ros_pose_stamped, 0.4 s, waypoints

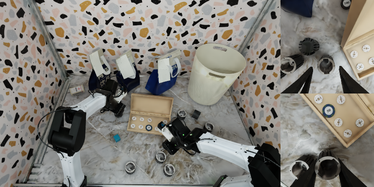R 226 -102 48, 29 26 -92, 67 -74 0, 50. L 426 171 64, 35 -19 -92, -53 -85 -2, 64. Camera -109 53 868, 63 -1 -78, 0 -100 2
right_pose: {position: {x: 0.2259, y: -0.1021, z: 0.0476}, orientation: {x: -0.914, y: -0.353, z: -0.186, w: 0.070}}
right_gripper: {position: 0.0498}
left_pose: {position: {x: 0.4265, y: 0.1706, z: 0.0642}, orientation: {x: 0.940, y: -0.274, z: 0.198, w: 0.046}}
left_gripper: {position: 0.0643}

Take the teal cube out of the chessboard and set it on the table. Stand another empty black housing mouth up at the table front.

right_pose: {position: {x: 0.2259, y: -0.1020, z: 0.0179}, orientation: {x: -0.920, y: -0.355, z: -0.155, w: 0.059}}
right_gripper: {position: 0.0358}
left_pose: {position: {x: 0.4255, y: 0.1726, z: 0.0257}, orientation: {x: 0.947, y: -0.274, z: 0.162, w: 0.046}}
left_gripper: {position: 0.0648}
